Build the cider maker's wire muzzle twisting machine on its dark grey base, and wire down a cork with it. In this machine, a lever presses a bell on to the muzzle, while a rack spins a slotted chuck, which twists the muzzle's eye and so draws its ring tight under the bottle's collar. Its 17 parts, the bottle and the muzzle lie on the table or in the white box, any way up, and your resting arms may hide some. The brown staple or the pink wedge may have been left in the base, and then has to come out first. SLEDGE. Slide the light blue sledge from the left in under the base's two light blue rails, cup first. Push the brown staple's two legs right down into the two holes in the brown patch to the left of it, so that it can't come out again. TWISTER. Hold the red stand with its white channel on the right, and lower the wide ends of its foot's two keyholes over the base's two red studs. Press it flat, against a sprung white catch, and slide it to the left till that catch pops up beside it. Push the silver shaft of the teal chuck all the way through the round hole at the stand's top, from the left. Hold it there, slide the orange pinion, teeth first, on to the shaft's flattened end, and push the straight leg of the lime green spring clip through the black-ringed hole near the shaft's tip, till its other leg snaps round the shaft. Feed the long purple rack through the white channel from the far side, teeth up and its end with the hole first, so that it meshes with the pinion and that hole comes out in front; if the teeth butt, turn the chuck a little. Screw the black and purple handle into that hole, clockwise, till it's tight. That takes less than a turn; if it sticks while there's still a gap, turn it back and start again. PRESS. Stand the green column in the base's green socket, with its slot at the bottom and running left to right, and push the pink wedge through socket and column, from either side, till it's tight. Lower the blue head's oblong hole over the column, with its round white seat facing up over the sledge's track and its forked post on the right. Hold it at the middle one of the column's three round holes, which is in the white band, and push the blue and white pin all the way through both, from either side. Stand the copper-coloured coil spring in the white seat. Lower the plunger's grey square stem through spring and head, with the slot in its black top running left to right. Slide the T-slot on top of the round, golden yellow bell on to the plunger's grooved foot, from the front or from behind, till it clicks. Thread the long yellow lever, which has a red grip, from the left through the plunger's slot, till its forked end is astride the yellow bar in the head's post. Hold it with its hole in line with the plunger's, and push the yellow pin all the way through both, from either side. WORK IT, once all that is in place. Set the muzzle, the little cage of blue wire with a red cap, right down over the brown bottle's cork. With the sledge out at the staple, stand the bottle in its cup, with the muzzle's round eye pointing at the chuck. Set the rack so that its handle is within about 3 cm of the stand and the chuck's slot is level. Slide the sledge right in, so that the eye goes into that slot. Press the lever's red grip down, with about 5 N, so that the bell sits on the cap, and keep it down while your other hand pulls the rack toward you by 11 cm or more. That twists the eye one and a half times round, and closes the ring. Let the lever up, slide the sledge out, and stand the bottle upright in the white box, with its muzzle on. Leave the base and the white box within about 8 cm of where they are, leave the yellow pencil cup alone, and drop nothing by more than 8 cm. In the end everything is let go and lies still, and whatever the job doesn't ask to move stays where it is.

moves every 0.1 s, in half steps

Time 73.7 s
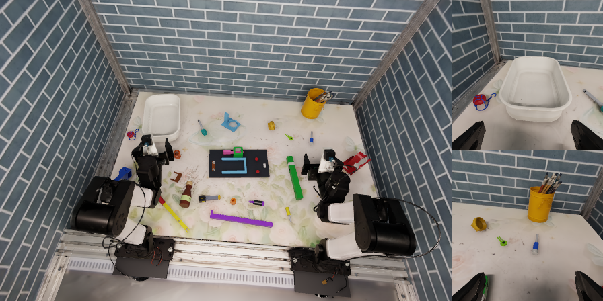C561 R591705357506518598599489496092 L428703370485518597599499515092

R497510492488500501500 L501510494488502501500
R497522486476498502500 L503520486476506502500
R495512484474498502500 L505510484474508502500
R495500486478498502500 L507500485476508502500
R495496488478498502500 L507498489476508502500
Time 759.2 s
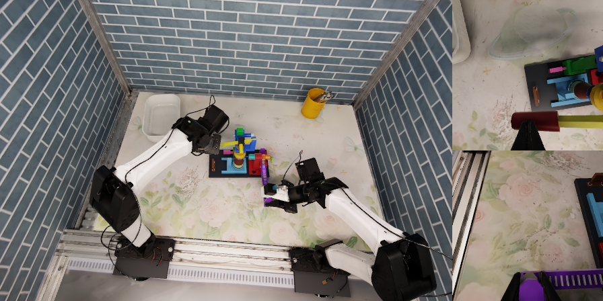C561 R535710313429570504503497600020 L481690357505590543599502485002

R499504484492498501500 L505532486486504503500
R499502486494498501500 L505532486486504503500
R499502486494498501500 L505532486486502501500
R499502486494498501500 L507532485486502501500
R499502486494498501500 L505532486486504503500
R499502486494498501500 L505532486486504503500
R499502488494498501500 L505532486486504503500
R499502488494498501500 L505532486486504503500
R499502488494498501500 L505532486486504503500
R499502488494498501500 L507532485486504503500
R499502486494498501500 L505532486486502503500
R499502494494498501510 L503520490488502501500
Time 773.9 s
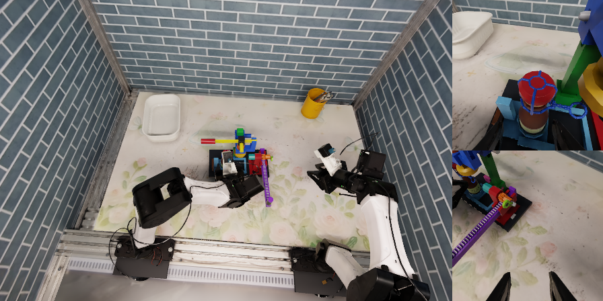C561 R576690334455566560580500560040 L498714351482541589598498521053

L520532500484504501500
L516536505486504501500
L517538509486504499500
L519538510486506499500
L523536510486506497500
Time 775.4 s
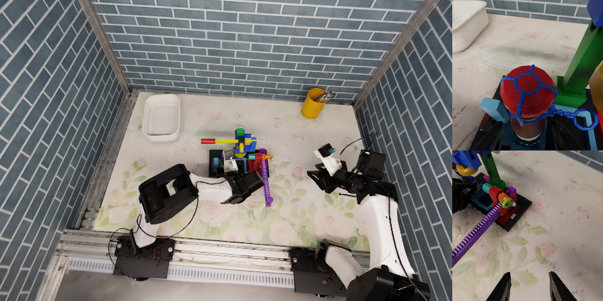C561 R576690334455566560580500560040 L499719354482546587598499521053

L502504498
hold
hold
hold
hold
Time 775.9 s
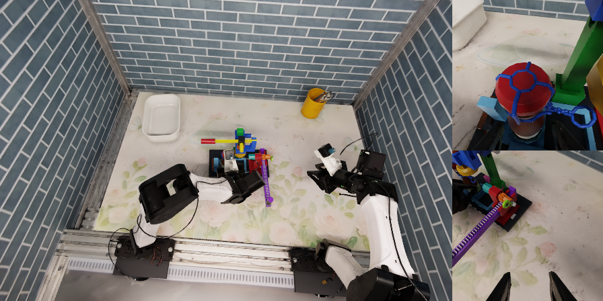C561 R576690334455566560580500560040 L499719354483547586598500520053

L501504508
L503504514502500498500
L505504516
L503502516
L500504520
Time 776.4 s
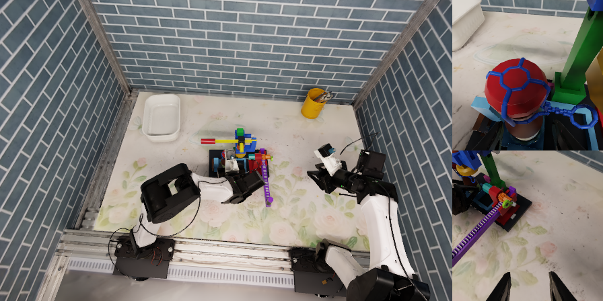C561 R576690334455566560580500560040 L500720355483547586598501519053

L498506520502498496500
L497506514
L499504510
L499498506502500496490
L497498506504500496490
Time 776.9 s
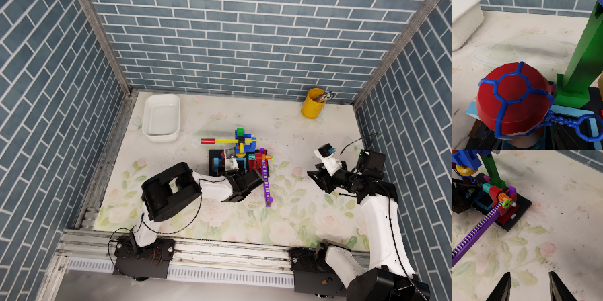C561 R576690334455566560580500560040 L499721356483548586598502519046

L494498505504498496481
L492498505502498496486
L492498503502498496491
L492498503502498496491
L492498503502498496491
L492498503
L492498503
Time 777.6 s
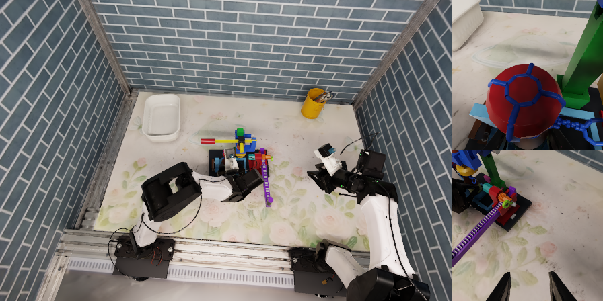C561 R576690334455566560580500560040 L499721357483547586598501519040

L492498503
L492498503
L494498503
L494498503
L494498503
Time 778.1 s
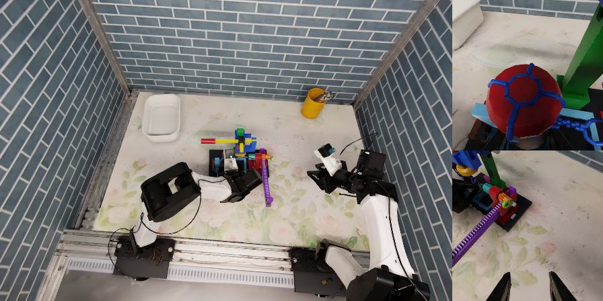C561 R576690334455566560580500560040 L499721357484547587598500519040

L494498503
L496498502
L496498502
L496498502
L496498502
L496498502
L496498502
L496498502
L496500502
L496498502
L496490500
L496482500
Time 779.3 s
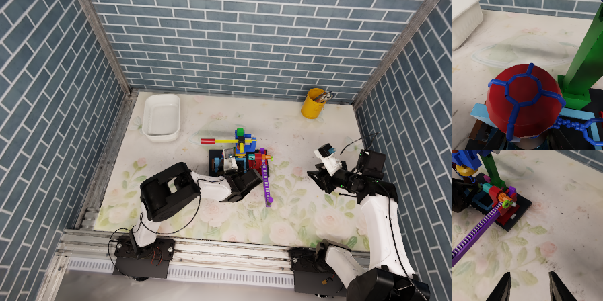C561 R576690334455566560580500560040 L499721357483548586598500519040

L500474500
L508466499502500498490
L508466499
L508466499
L508468499506500499490
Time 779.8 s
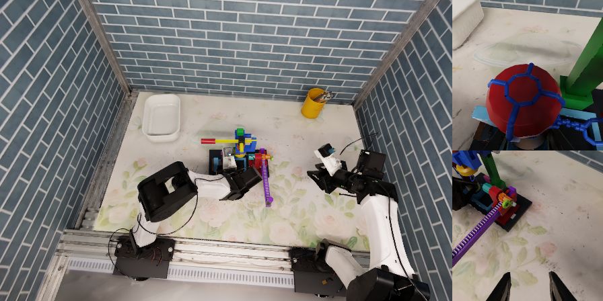C561 R576690334455566560580500560040 L498721357483550585598500519040

L508470499506500499490
L508472499508500499490
L508472499508500499490
L508474499508500499490
L508478499506500499490
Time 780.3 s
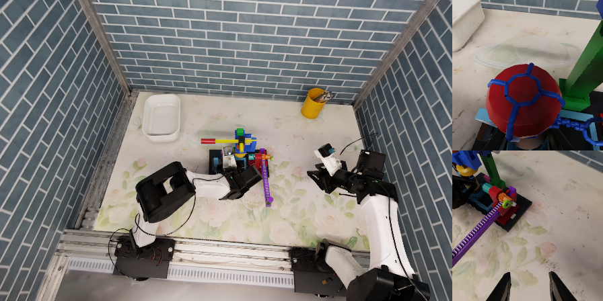C561 R576690334455566560580500560040 L498719357483550585598500519040

L508486499506500499490
L508490499
L514498499
L514500499499504494490
L512502499499504494490
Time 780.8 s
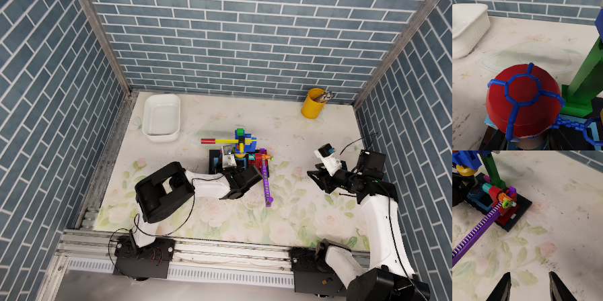C561 R576690334455566560580500560040 L497716357481547586598501521040

L512502499499504494490
L510504499
L508506497
L506506497
L504508496
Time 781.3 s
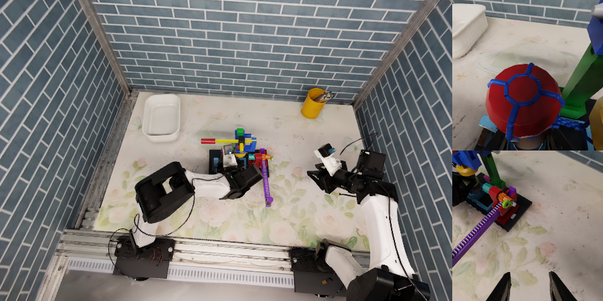C561 R576690334455566560580500560040 L498716358482546587598499520040

L502508496
L500508496
L498506496
L496504496
L496504498
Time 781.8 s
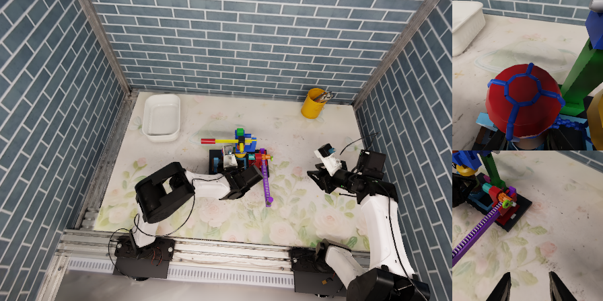C561 R576690334455566560580500560040 L499717357484548586598499519040

L496502498
hold
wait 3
L496500478500498502490
L492498455500496502490
L488496437
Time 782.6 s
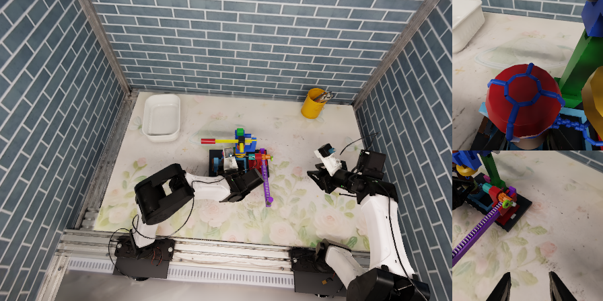C561 R576690334455566560580500560040 L500717353485549586598498518040

L484494433500496504490
L465486445499494506490
L450482454497494506490
L425472470497492508490
L412466480495494508490
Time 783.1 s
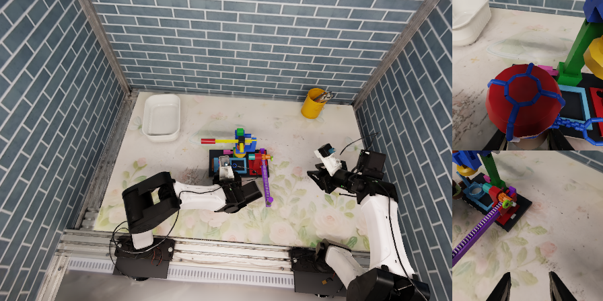C561 R576690334455566560580500560040 L494713343486551585598498517040

L406464484493494509490
L433480490493496509490
L433484492491496511490
L427488486487498513490
L410482482485498515490
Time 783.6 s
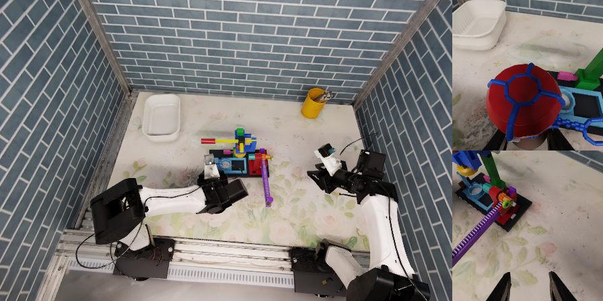C561 R576690334455566560580500560040 L482706340485553583598498519040

L429484486489498511490
L431482486489498511490
L426488484485500515490
L410484480483500516490
L431488486487500513490
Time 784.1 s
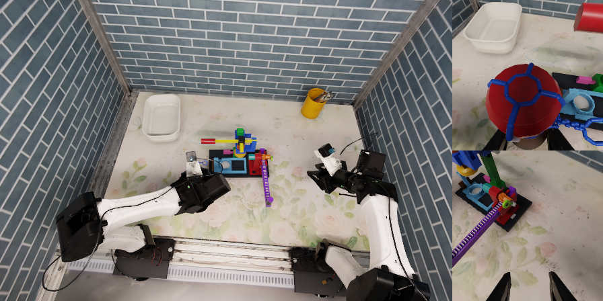C561 R576690334455566560580500560040 L468698337485556581598498519040

L424480484485502513490
L412476482483504514490
L401464495483506510490
L404456506484510505490
L424464527487514507490
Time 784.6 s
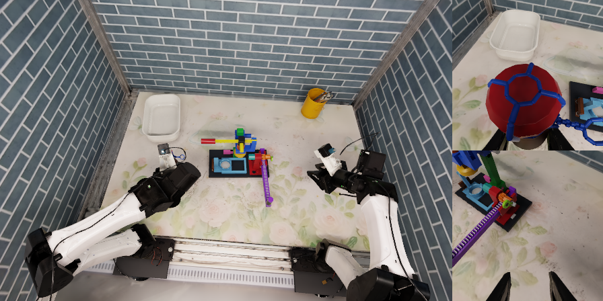C561 R576690334455566560580500560040 L450688337485559579598495522040

L443474539489518507490
L469476541490520505490
L483470558496520498490
L488462571502518496490
L485454580507514491490
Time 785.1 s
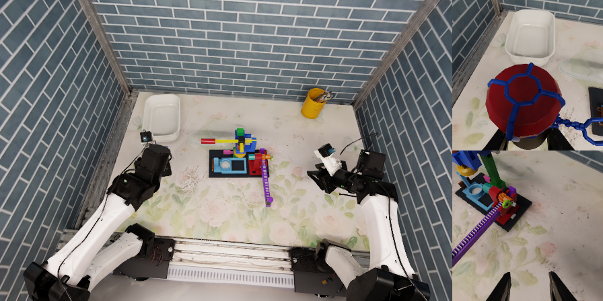C561 R576690334455566560580500560040 L437686344485564575598500520040

L486452588509514491490
L484452594511514491490
L481450600511512493490
L493452581513512493490
L491452583513512493490
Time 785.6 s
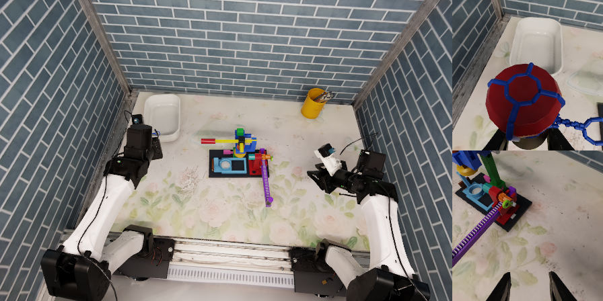C561 R576690334455566560580500560040 L430683356487566574598499519039

L484452588513510493490
L469450601514504495490
L479456584514506495490
L483458586516506497490
L482460592518506496490
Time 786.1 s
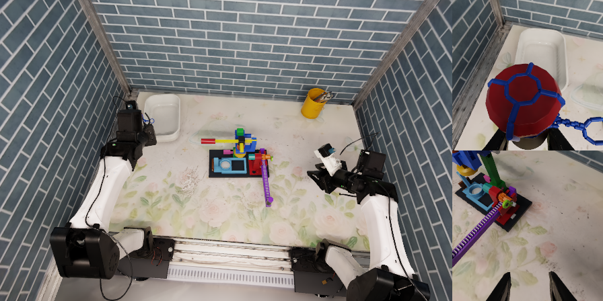C561 R576690334455566560580500560040 L424681368487566574598498519039

L475460607518504496490
L476468615520504498490
L480472616524506498490
L486474614524506500490
L494482615526506500490
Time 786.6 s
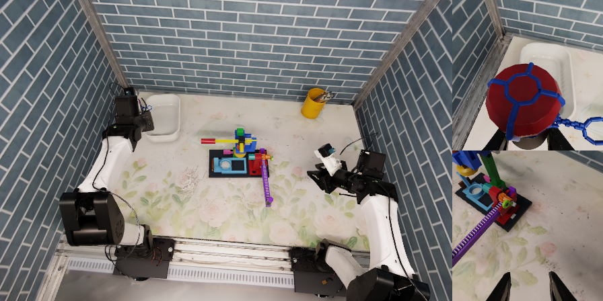C561 R576690334455566560580500560040 L419682384487564575598498519039

L500484618528508502490
L504488616528508502490
L510496616528508502490
L514502613528508504490
L514506613528508504490
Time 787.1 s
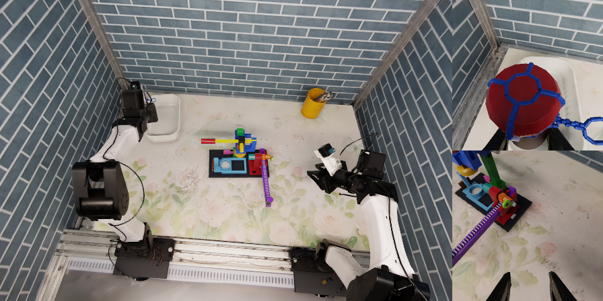C561 R576690334455566560580500560040 L419690400487560579599499517039

L512494589524506502490
L516494589524508502490
L516496591524508502490
L519506603524508502490
L521520601520508502490
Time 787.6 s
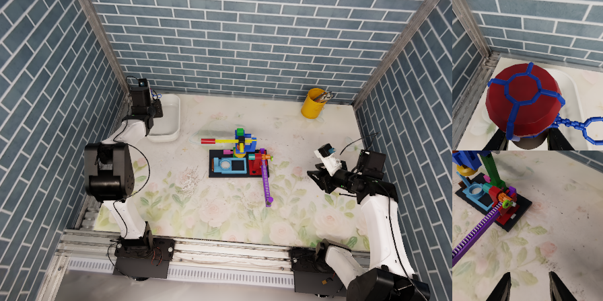C561 R576690334455566560580500560040 L421697413489556582599500514039

L518518591518508502490
L515508583520506502490
L510494571520506502490
L510490565520504500490
L509490557518504500490
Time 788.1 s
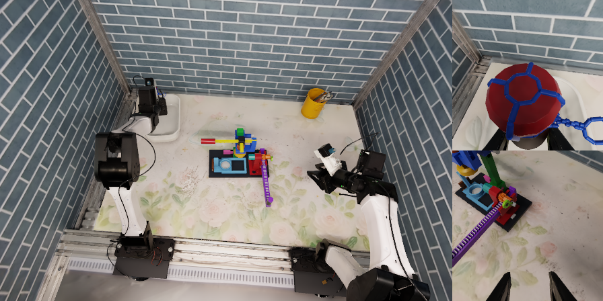C561 R576690334455566560580500560040 L423703422490554584599501511039

L509492553518504500490
L508496547516504501490
L508496545514504501490
L508494545514504499490
L508494545514504499490
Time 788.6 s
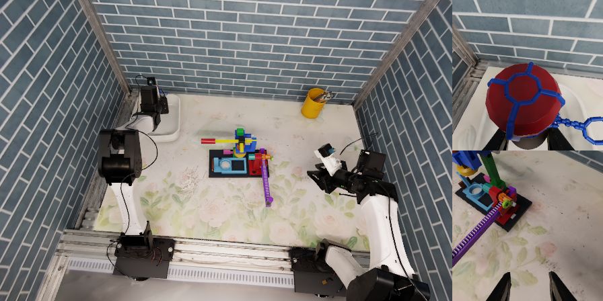C561 R576690334455566560580500560040 L424705426490552585599502511039

L508492541514504499490
L509492535514502499490
L509490531512502499490
L507488530512502499490
L505488530512502499490
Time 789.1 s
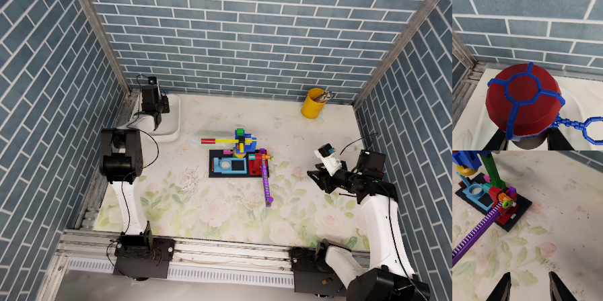C561 R576690334455566560580500560040 L424705428490552585599502510039

L503490530512502499490
L502490524510502499490
L501492514508502499490
L503492508
L502494504
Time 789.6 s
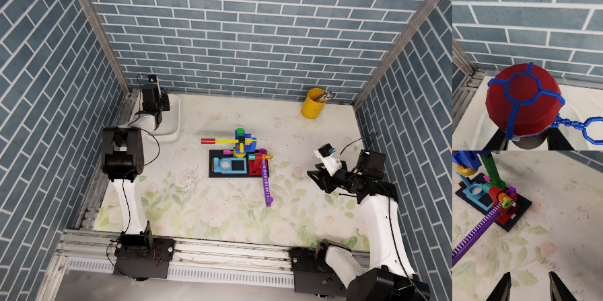C561 R576690334455566560580500560040 L424704431490547588599501510039

hold
hold
hold
L500504498
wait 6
L500518502500500500490
L500534504504500500490
L500554504
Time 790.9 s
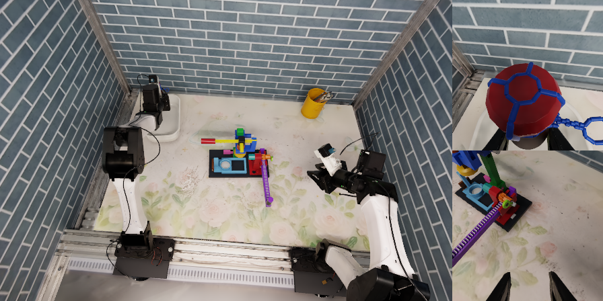C561 R576690334455566560580500560040 L425706432491546588600501510039

L500568500
L499574494
L499566494498500500490
L499544494
L500532496
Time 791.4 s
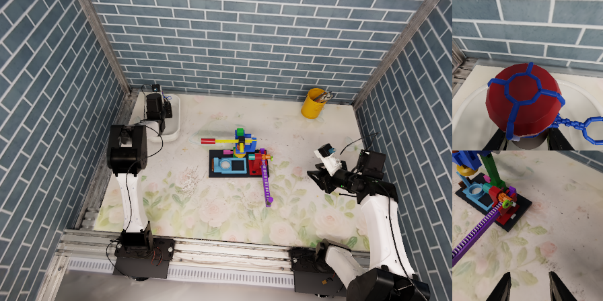C561 R576690334455566560580500560040 L425718432491547588600501510039

L499528494
L499530492
L501536490
L501536490496500500490
L499532490
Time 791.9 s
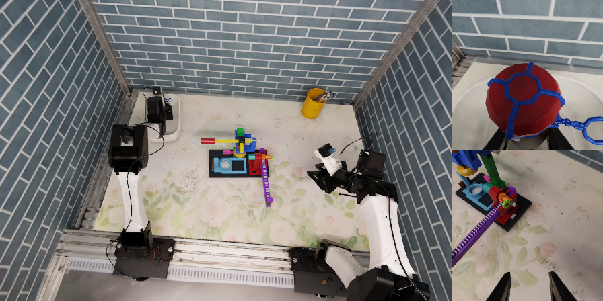C561 R576690334455566560580500560040 L425721432491546588600501510039

L499524490
L499524490
L499528490
L499530490
L499528488
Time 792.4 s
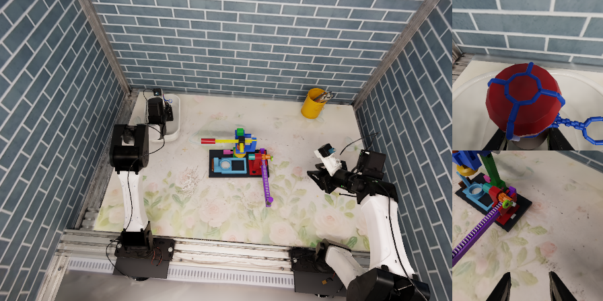C561 R576690334455566560580500560040 L425723432491546588600501510039

L499522488
L499516490
L499514490
L501514490
L499514490
